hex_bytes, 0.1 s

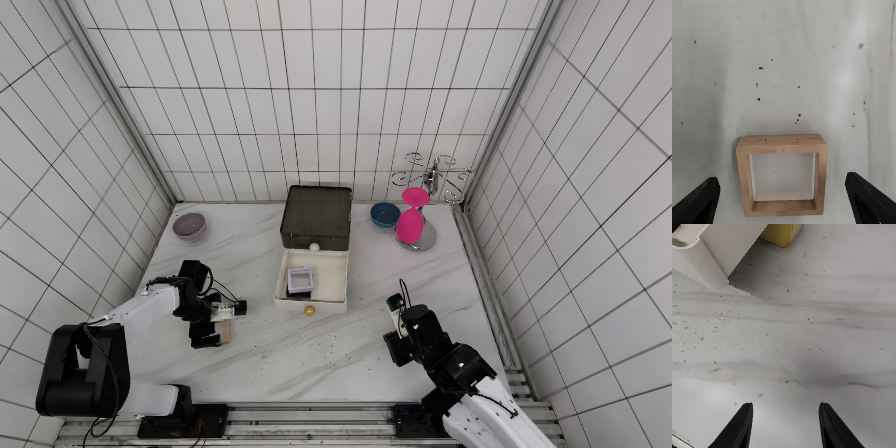R 149 777 298, -26 79 56, 90 0 43, 50. L -333 859 349, 17 98 4, 20 1 -98, 91. Camera 902, 0 76 65, 100 0 0

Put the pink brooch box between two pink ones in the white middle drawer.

80080080080080080074C7F380C8457EF7FF811000
